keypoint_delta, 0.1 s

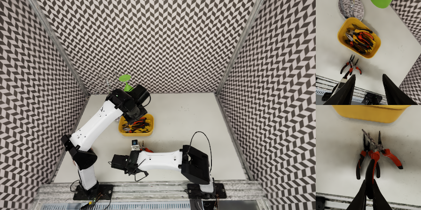R -120 793 249, -5 90 43, 99 -2 16, 13. L -116 602 418, 5 93 36, 80 -25 55, 57. Camera 869, -1 77 64, 100 1 0

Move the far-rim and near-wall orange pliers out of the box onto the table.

R509523501538504501512500497 L500500500496501497503499502
